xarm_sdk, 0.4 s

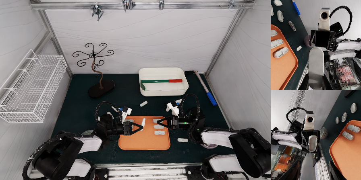R 214 -68 177, 10 99 -7, 44 -10 -89, 51. L 193 37 166, 10 -99 -9, -41 -12 90, 23. Camera -142 77 865, 65 -3 -76, -3 -100 1
right.set_servo_cartesian([213.7, -68.0, 176.5, -94.3, -26.3, -3.6])
right.set_gripper_position(460)
left.set_servo_cartesian([192.7, 37.2, 166.3, 95.4, -24.7, 3.5])
left.set_gripper_position(208)

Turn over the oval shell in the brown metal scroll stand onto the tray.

right.set_servo_cartesian([220.4, -53.3, 210.8, -83.9, -28.8, -12.8])
right.set_gripper_position(474)
left.set_servo_cartesian([205.0, 22.1, 200.6, 84.3, -28.7, 12.0])
left.set_gripper_position(163)
